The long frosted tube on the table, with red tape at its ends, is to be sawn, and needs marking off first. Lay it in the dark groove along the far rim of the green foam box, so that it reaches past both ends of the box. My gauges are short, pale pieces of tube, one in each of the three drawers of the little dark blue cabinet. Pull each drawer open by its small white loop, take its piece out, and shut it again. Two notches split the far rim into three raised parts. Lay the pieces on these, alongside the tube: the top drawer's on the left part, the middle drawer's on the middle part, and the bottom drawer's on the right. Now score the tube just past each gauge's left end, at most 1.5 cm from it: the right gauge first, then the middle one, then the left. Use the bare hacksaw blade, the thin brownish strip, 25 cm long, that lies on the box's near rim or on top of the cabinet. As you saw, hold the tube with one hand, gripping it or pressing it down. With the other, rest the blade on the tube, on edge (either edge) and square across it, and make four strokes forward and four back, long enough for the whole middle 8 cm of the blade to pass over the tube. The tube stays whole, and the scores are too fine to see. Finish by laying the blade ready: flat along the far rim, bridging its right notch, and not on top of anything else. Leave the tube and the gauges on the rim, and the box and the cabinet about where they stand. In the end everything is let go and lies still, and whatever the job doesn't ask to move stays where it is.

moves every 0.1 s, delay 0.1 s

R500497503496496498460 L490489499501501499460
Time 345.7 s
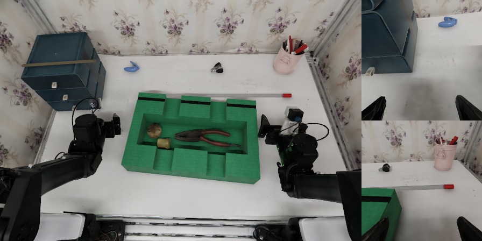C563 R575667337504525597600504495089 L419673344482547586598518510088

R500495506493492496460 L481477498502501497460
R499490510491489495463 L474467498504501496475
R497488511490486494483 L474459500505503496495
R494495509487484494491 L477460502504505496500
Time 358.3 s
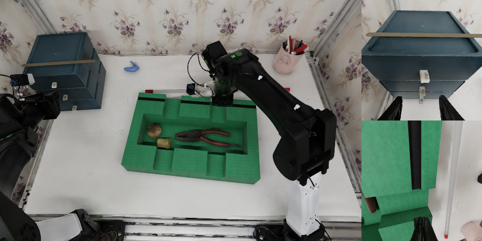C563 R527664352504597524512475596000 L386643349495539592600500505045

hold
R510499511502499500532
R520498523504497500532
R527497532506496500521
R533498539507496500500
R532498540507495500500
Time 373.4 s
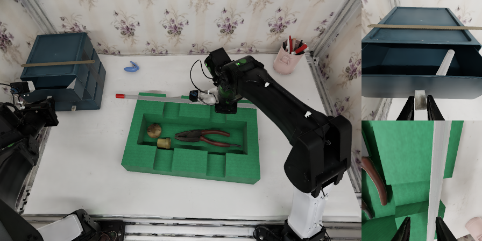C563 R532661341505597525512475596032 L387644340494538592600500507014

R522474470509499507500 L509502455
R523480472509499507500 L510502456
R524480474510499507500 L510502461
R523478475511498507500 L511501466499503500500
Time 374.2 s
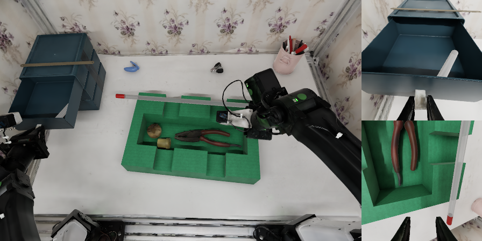C563 R548652318496594535514466593032 L387645316490539591599501510014

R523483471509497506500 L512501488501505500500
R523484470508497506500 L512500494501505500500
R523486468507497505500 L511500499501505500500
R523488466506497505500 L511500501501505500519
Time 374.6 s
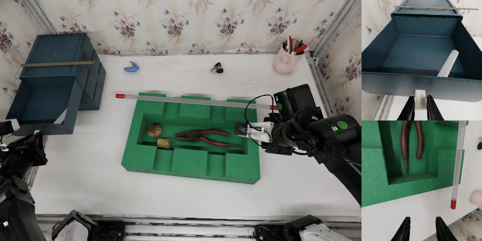C563 R556647309491590543516459590032 L387644313490540591599501510014

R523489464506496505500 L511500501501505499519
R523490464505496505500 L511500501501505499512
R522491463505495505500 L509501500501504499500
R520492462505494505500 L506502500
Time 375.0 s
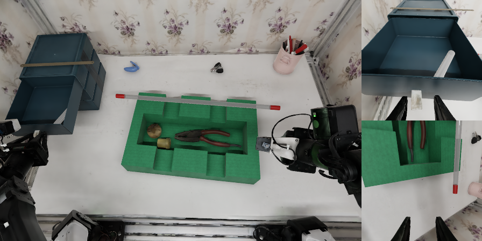C563 R564643299488587548519455587032 L388644313493539592600501508032

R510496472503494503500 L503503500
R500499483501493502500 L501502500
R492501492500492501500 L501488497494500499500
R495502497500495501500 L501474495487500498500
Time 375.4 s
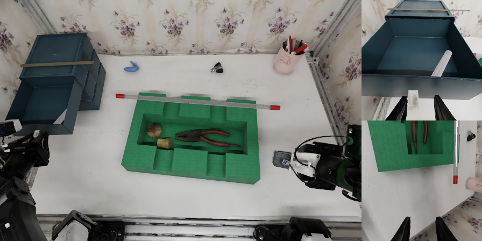C563 R569641291485585551519452585032 L389644312494539592600501506032

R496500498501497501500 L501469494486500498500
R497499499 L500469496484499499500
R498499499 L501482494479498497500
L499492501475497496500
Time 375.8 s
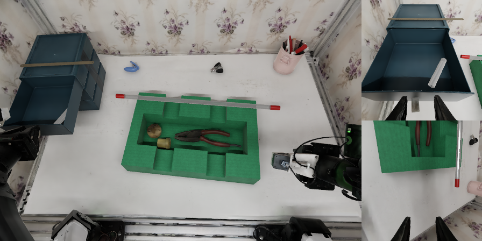C563 R568641291483585550516452586032 L390631313497550587600501503032

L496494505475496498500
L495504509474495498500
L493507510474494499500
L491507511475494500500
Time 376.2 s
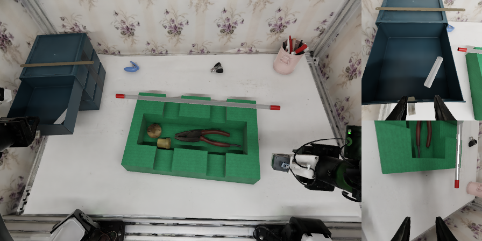C563 R567641291482584550516452586032 L391629317500566575600499500032

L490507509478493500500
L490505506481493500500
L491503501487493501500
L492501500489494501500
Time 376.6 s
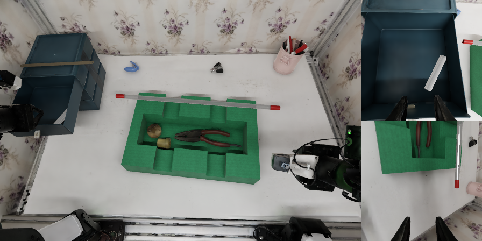C563 R567641291482584551516452586032 L391631322501580560600499501032

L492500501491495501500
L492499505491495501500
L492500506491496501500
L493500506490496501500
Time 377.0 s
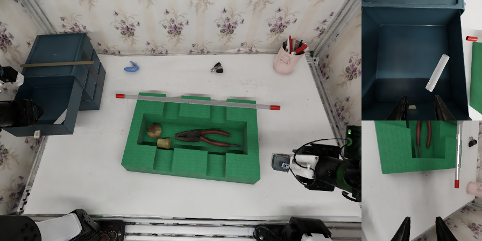C563 R567641291482584551516452586032 L390632324500585553600499502032

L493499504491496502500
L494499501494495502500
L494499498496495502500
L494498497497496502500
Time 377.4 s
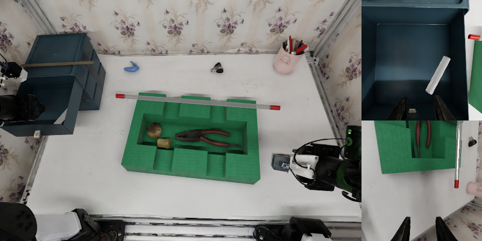C563 R567641291482584551516452586032 L390632325500588547600499502032

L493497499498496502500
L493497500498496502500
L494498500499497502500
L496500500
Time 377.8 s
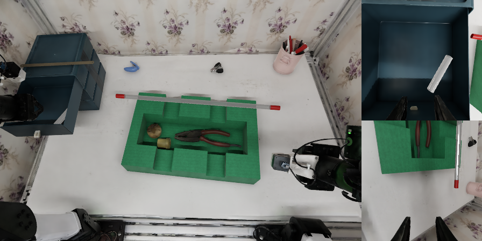C563 R567641291482584551516451586032 L389632325497589546600500505032

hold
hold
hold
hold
